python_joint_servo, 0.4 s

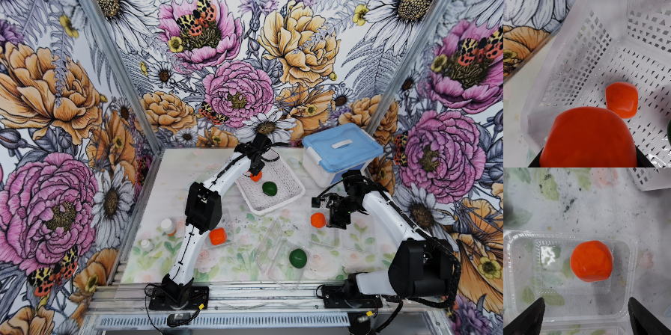R joints 2 81 60 -60 -14 -77, 263 -258 112, 15 25 -96, 97 -20 11, 78. L joints -32 135 129 -56 -20 10, 512 57 141, 57 7 -82, -47 -79 -39, 63. Camera -133 58 886, 64 -1 -77, -1 -100 1
right.servo_j([0.028, 1.417, 1.041, -1.043, -0.251, -1.348])
right.gripper.move(0.078)
left.servo_j([-0.552, 2.351, 2.255, -0.983, -0.354, 0.174])
left.gripper.move(0.063)

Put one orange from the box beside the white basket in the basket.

right.servo_j([0.027, 1.417, 1.041, -1.043, -0.252, -1.348])
right.gripper.move(0.079)
left.servo_j([-0.564, 2.410, 2.315, -0.887, -0.321, 0.252])
left.gripper.move(0.032)
